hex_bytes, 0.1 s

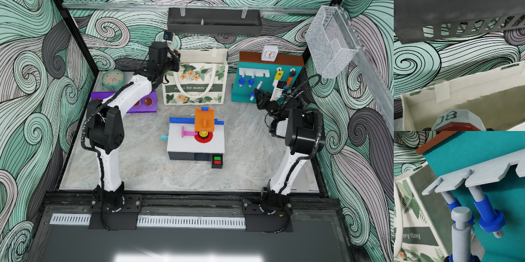R 290 764 669, -48 3 87, 78 47 42, 16. L -91 641 764, 26 32 91, 96 0 -28, 44. Camera 931, 1 86 51, 100 -1 0

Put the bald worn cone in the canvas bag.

7D78838197C187068EFFF8007CE87D7EA8147FEFFF
